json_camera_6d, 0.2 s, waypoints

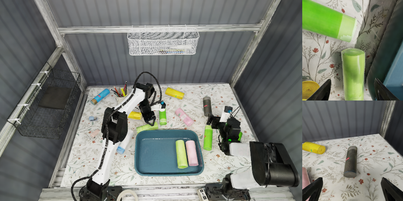R 390 84 908, 7 -57 82, 99 11 -1, 97. L -5 121 951, 25 75 61, 30 54 -79, 68. Camera 893, -2 -63 -78
{"right": {"position": [0.390, 0.084, 0.908], "rotation": [0.078, -0.815, -0.574, 0.994, 0.106, -0.015], "gripper": 0.097}, "left": {"position": [-0.005, 0.121, 0.951], "rotation": [0.922, -0.376, 0.093, 0.300, 0.540, -0.786], "gripper": 0.068}}

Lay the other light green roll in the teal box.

{"right": {"position": [0.390, 0.084, 0.908], "rotation": [0.078, -0.815, -0.574, 0.994, 0.106, -0.015], "gripper": 0.097}, "left": {"position": [-0.020, 0.133, 0.958], "rotation": [0.880, -0.473, 0.054, 0.288, 0.438, -0.852], "gripper": 0.064}}
